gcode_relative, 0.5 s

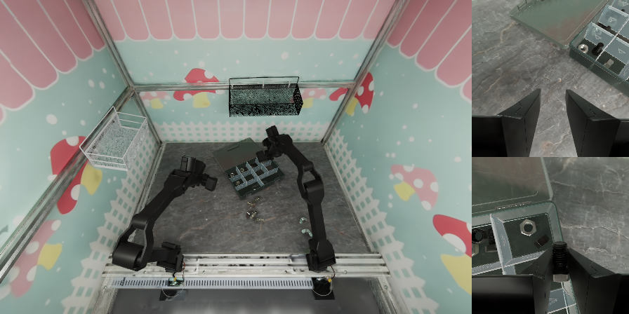R 536 -172 94, 40 0 -92, 28 -95 13, 11. L 355 195 156, 61 -29 -74, -42 -91 1, 24. Camera -128 38 895, 64 0 -77, -1 -100 0

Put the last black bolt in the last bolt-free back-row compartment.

T1 G91 G1 X19.6 Y17.5 Z-39.4 A-0.8 B-0.6 C3.2 S24.1
T2 G91 G1 X0.0 Y0.0 Z0.0 A0.0 B0.0 C0.0 S24.0
